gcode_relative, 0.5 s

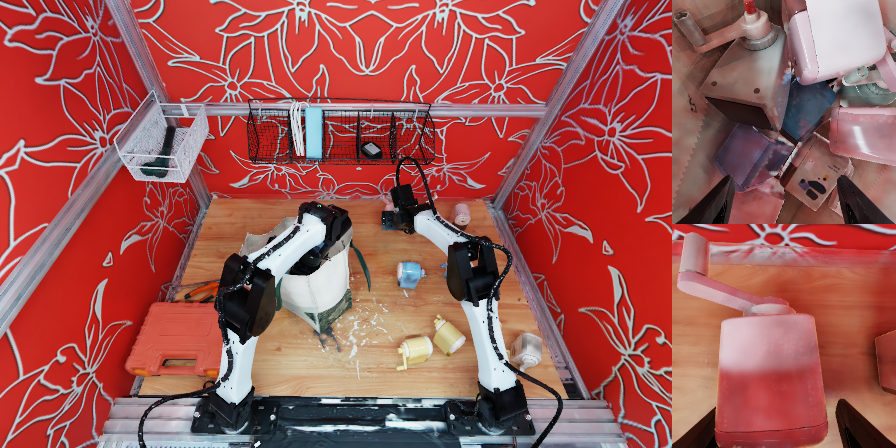R 597 -150 48, 60 0 -80, 1 -100 1, 75. L 328 168 137, 5 40 -92, 98 -21 -4, 73. Camera -135 67 880, 65 0 -76, 0 -100 0

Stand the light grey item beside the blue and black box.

T1 G91 G1 X-9.6 Y-3.4 Z29.4 A0.1 B-0.1 C-0.5 S75.8
T2 G91 G1 X1.0 Y-0.9 Z-0.2 A-0.5 B-0.2 C0.0 S72.2
